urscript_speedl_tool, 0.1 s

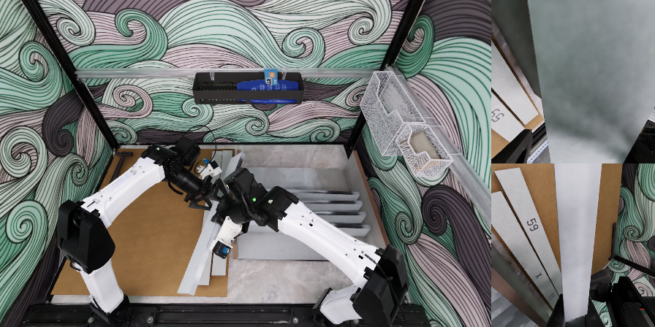R -87 656 342, -65 74 18, -72 -67 18, 15. L -89 675 408, 71 68 -21, 65 -74 -18, 87. Camera 895, -1 76 65, 100 1 0

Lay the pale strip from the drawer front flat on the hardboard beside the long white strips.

speedl(in_tool([0.000, -0.004, 0.004, 0.00, 0.00, 0.00]), a=5) # right
rq_move(255) # right
speedl(in_tool([0.000, 0.000, 0.000, -0.02, -0.04, -0.01]), a=5) # left
rq_move(18) # left
